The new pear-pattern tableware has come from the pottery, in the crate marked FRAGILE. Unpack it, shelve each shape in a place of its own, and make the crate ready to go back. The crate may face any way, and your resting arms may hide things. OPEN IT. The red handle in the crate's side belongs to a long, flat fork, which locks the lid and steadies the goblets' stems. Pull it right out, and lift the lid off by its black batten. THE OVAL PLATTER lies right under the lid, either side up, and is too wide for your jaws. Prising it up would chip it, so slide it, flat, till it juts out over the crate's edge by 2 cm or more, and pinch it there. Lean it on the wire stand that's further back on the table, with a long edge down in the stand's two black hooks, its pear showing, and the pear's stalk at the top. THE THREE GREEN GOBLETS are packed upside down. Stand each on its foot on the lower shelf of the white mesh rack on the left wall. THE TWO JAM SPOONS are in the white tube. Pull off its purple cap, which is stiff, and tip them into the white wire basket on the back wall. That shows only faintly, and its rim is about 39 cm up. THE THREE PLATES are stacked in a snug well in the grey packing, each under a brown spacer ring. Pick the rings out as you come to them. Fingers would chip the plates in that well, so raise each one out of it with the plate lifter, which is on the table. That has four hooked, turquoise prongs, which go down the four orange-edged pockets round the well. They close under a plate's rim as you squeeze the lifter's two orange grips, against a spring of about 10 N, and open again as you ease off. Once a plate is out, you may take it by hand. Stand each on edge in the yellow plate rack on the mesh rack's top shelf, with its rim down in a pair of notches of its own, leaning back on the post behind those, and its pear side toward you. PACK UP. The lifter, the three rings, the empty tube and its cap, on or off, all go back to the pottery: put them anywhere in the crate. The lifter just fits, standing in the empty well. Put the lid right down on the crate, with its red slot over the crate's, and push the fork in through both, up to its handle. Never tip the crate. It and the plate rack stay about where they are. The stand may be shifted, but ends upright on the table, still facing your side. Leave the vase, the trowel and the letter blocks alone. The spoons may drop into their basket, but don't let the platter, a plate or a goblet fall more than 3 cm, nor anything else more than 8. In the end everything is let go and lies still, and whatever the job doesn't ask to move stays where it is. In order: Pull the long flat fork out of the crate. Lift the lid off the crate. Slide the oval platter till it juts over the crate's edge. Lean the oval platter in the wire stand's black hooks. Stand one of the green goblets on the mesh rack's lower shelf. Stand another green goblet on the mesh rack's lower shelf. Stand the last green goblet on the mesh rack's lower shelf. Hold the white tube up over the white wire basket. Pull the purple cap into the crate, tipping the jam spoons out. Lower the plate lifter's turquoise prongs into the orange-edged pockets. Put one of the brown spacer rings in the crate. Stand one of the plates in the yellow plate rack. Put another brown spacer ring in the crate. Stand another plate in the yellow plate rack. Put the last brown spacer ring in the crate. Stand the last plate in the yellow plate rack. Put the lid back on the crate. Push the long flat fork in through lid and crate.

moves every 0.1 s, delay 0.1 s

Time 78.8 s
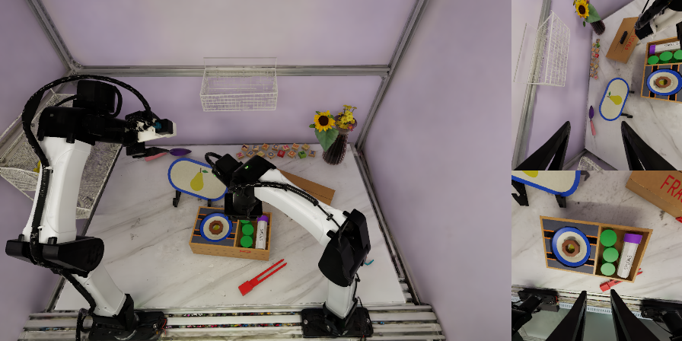C550 R486669348483598514598516508031 L438620381554566552506559419064

R453430541537460541500
R451426542539459542500
R451427540540459542500
R451426538541458542500
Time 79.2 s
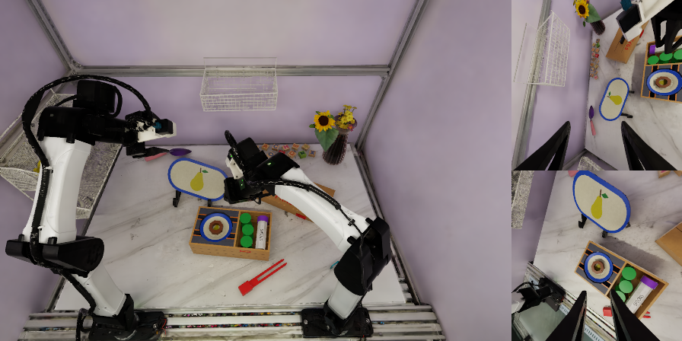C550 R478657360447581527581538544031 L438620381554566552506559419064

R454421535542458543500
R456416533544458543500
R458421530543458542500
R461423527542458541500
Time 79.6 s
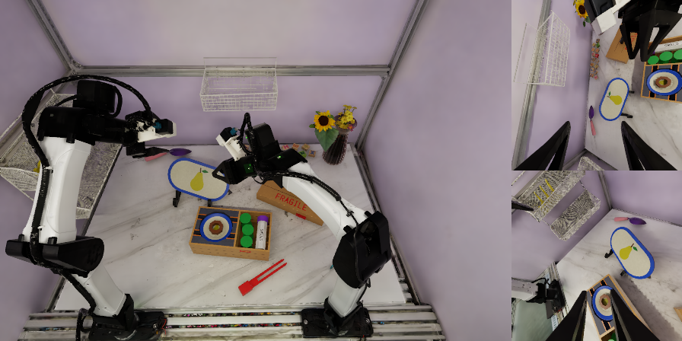C550 R468645373416549524547543577031 L438620381554566552506559419064

R464431531540463537500
R469439534537468533500
R480450518529477524500
R491458502522484516500
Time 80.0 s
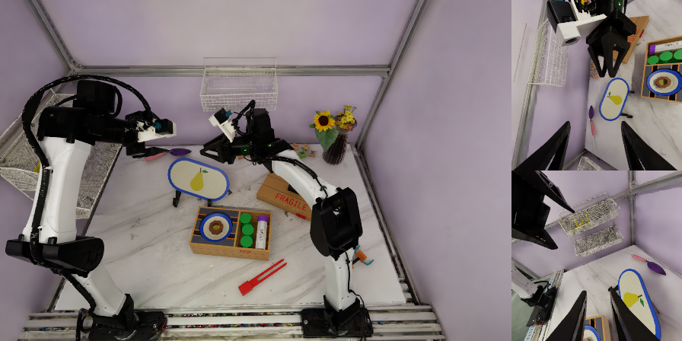C550 R457637389402517507512529595031 L438620381554566552506559419064

R499461488516489511500
R500460487515491509500
R500464489513493508500
R500467491511494507500
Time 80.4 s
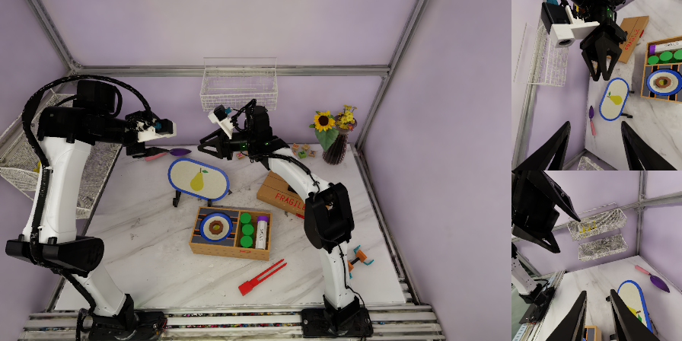C550 R456634389401511500503523597031 L438620381554566552506559419064

R501472493510496506500
R501481495507498504500
R501490497503499502500
R501494498
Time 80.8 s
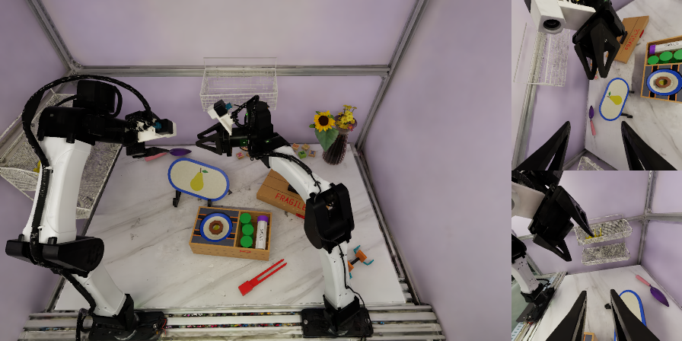C550 R456628388400505497497515599031 L438620381554566552506559419064

R501495498
R501496499
R501496499
R501497499
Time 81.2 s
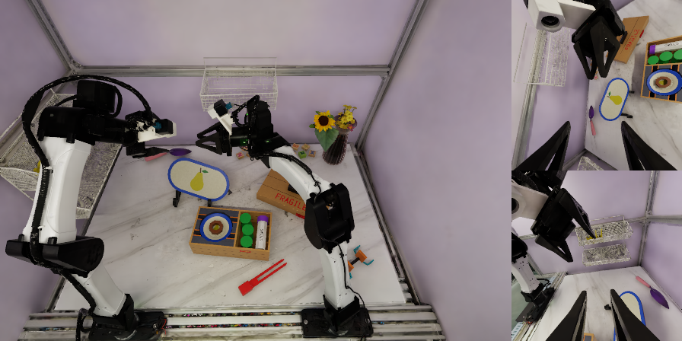C550 R456627388400505496497514599031 L438620381554566552506559419064

R501498500
hold
hold
R500502501
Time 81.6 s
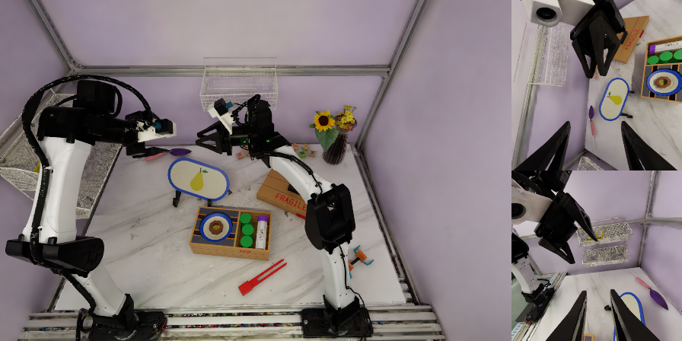C550 R456626387400504496497514599031 L438620381554566552506559419064

R500502501
R500502501
R500502501
R500502501
R500502501
hold
R515502501498499500500
R530503502497498501500
R534527511490499500500
R530550519485499500500
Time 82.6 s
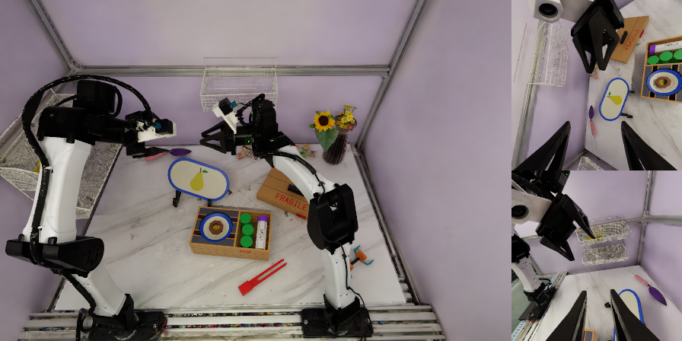C550 R461627389400505497498516599031 L438620381554566552506559419064

R520568523480498499500
R515579525478498499500
R513587527476498498500
R514589527475498498500
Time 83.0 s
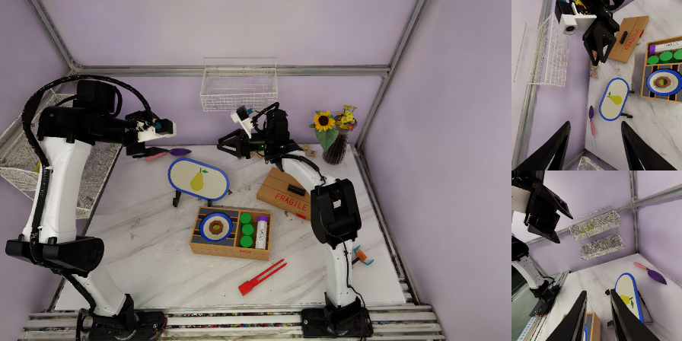C550 R470643396400505498500534594031 L438620381554566552506559419064

R516583528476498499500
R517578527477498499500
R516576528479499500500
R516572530482500500500
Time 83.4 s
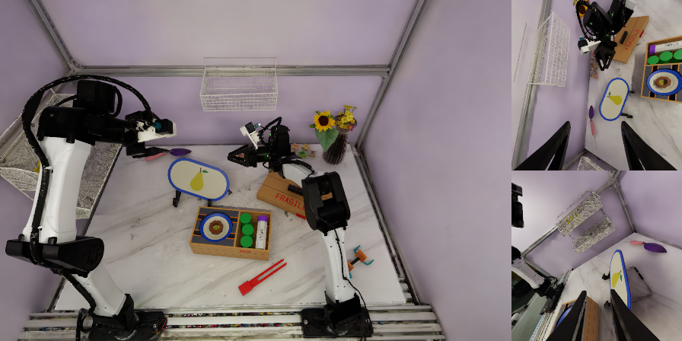C550 R475668407400507499503557582031 L438620381554566552506559419064

R505563518487500500500
R495556506490499500500
R489540495494498500500
R487529491497498500500
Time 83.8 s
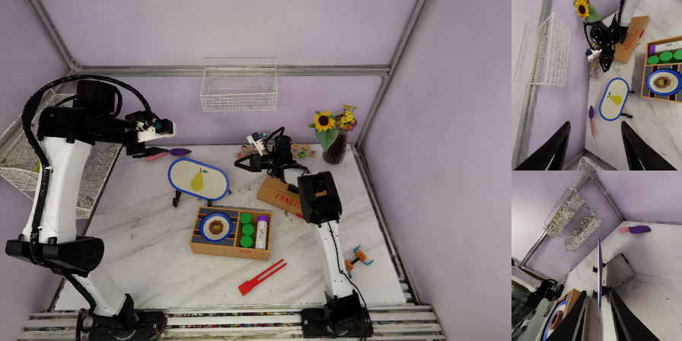C550 R479685414400507501505569572031 L438620381554566552506559419064

R487522490
R489522490
R492523492
R495523493
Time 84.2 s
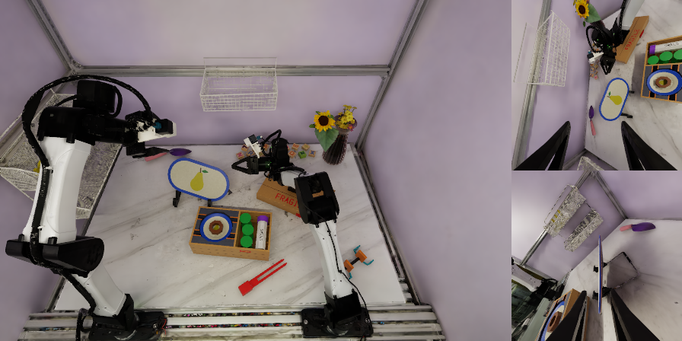C550 R477686412400506499504569572031 L438620381554566552506559419064

R496522495
R496522494497499499500
R496522494497499499500
R496522494497499499500
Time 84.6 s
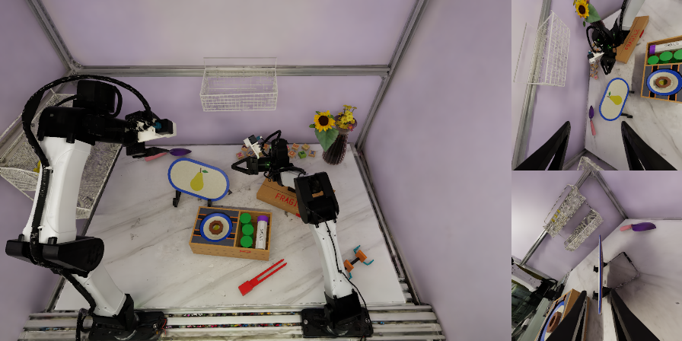C550 R476686412400506499504569572031 L438620381554566552506559419064

R496521495
R497517496
R499509498
hold
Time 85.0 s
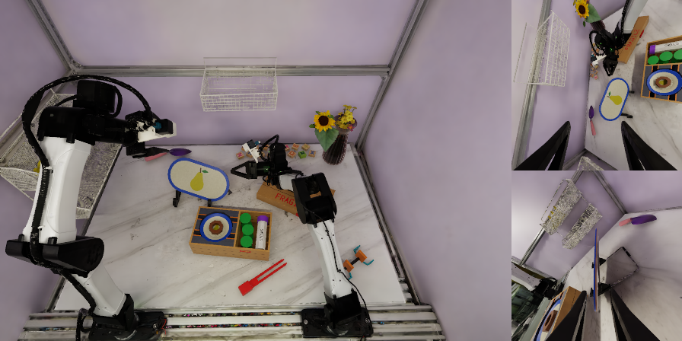C550 R475692411400507498504571570031 L438620381554566552506559419064

R501496501
R501497501
R501497501
R501497501
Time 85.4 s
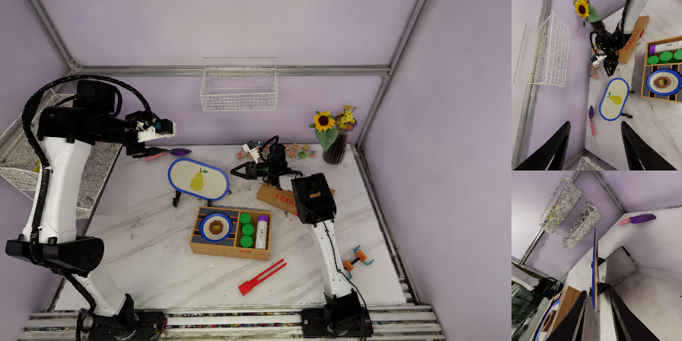C550 R475693411400507498504571570031 L438620381554566552506559419064

R501497501
R501497501
R501497501
R501497501
R500497501
R496497497500501501500
R491497493498503502500
R486502488497503501500
R482504485497502501500
R479503486
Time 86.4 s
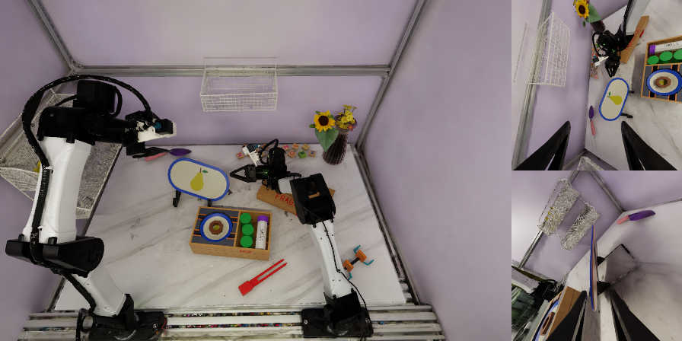C550 R474695409400507500505574567031 L438620381554566552506559419064

R480503489
R481505490501501501495
R482510489499500500495
R488511491
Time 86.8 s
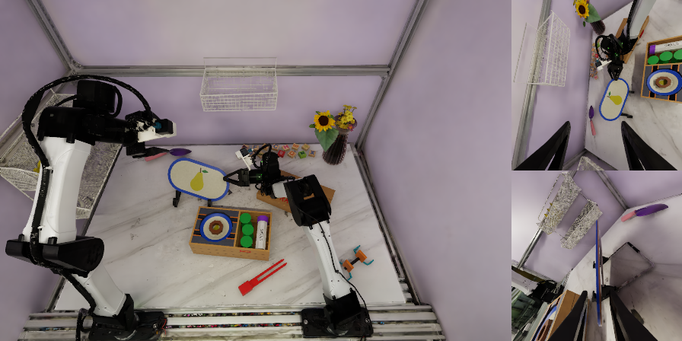C550 R468696405400506499504573568028 L438620381554566552506559419064

R493511494
R498511497
R499511498
R499511498498501499473
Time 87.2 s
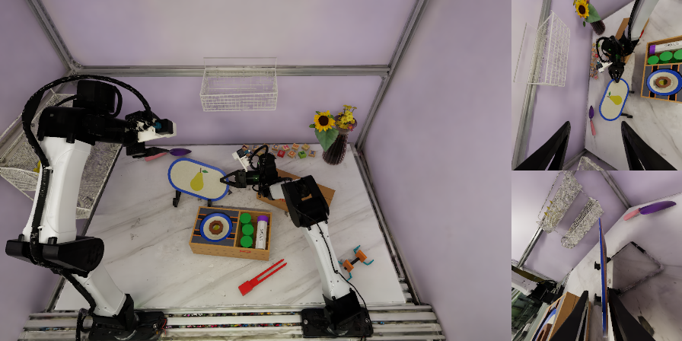C550 R465696403400506499504573568027 L438620381554566552506559419064

R499511498498501499473
R499510498498501500491
R499506497
R499506497
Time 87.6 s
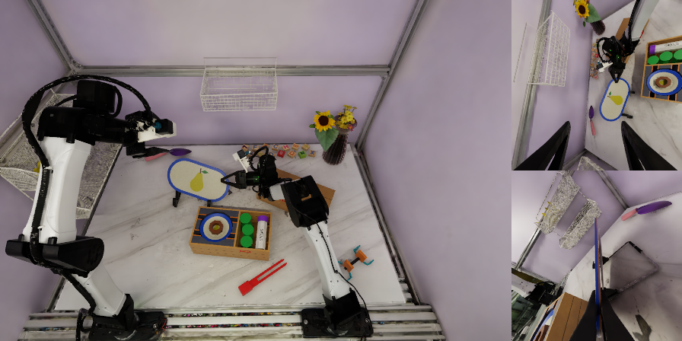C550 R465697404400506501505574568005 L438620381554566552506559419064

R499505497
R499505497
R499505498
R499499497502499499496
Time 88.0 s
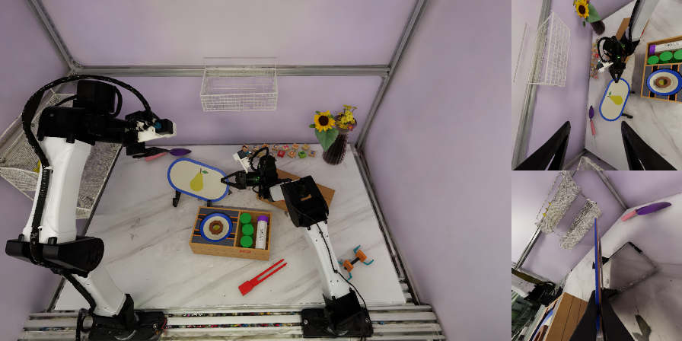C550 R465697404400506501505573568005 L438620381554566552506559419064

R499493496507498499496
R500496494507497498496
R500497491506496496496
R500495491505494495496
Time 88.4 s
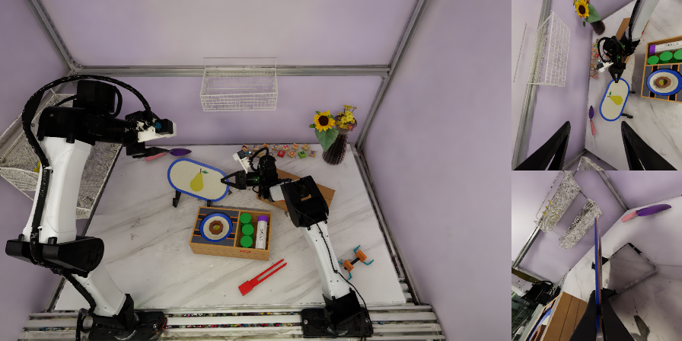C550 R465697404400506501505571570005 L438620381554566552506559419064

R499494491505493493496
R499493492504491492496
R500493492503490491496
R501494491502490491496
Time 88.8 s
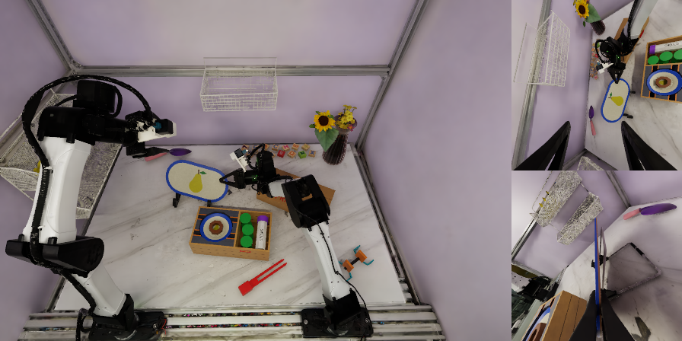C550 R464696403401512497506568573005 L438620381554566552506559419064

R503494491502490490496
R503495491501491490496
R504496491501491490496
R502493495502492491496
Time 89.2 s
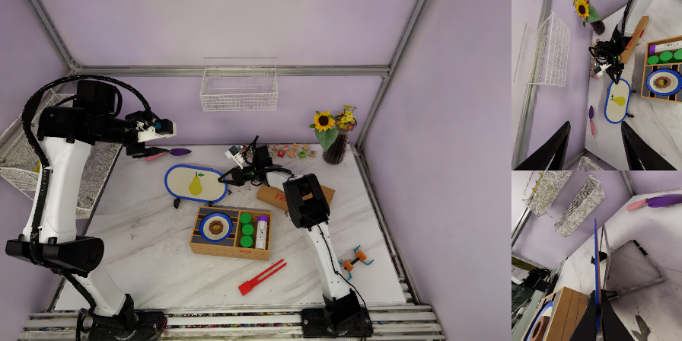C550 R463695402403521489506566575005 L438620381554566552506559419064

R500490498504493492496
R499489501505494495496
R499487504506496497496
R501492503504497499496
